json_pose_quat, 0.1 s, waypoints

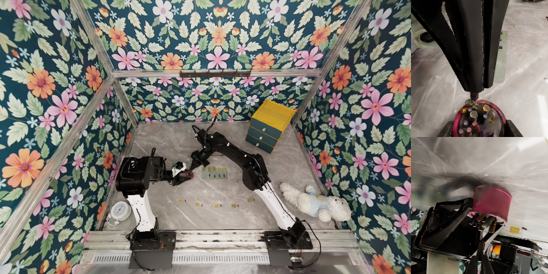R 328 142 80, -37 63 -68, -67 -69 -27, 3. L 318 167 28, 19 -92 -35, -98 -21 1, 45. Camera -113 62 906, 63 0 -78, 0 -100 -1
{"right": {"position": [0.328, 0.142, 0.080], "rotation": [0.260, -0.869, 0.293, 0.302], "gripper": 0.003}, "left": {"position": [0.318, 0.167, 0.028], "rotation": [0.361, 0.642, -0.514, 0.440], "gripper": 0.045}}

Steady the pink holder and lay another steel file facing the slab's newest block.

{"right": {"position": [0.324, 0.140, 0.077], "rotation": [0.252, -0.868, 0.297, 0.310], "gripper": 0.000}, "left": {"position": [0.317, 0.167, 0.028], "rotation": [0.361, 0.638, -0.518, 0.441], "gripper": 0.038}}
